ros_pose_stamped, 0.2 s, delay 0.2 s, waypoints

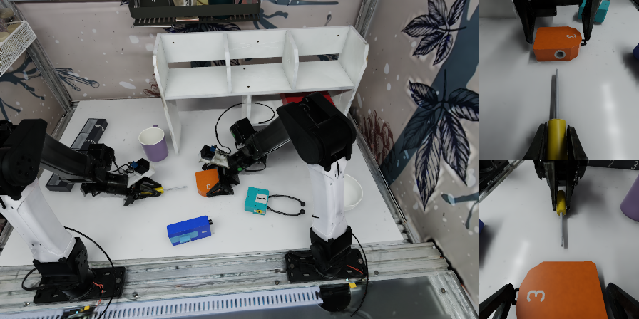R 279 -8 31, -12 83 -54, 99 14 -1, 99. L 263 153 19, 11 -84 -53, -99 -12 -1, 18. Camera -227 -69 712, 65 -5 -76, -8 -100 -1
right_pose: {position: {x: 0.2793, y: -0.0076, z: 0.0309}, orientation: {x: -0.578, y: -0.660, z: -0.313, w: 0.365}}
right_gripper: {position: 0.0986}
left_pose: {position: {x: 0.2635, y: 0.1528, z: 0.0193}, orientation: {x: 0.652, y: -0.583, z: 0.367, w: 0.317}}
left_gripper: {position: 0.0182}

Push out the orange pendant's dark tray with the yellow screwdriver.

right_pose: {position: {x: 0.2798, y: -0.0082, z: 0.0297}, orientation: {x: -0.578, y: -0.660, z: -0.314, w: 0.363}}
right_gripper: {position: 0.0996}
left_pose: {position: {x: 0.2595, y: 0.1501, z: 0.0233}, orientation: {x: 0.646, y: -0.576, z: 0.372, w: 0.335}}
left_gripper: {position: 0.0000}
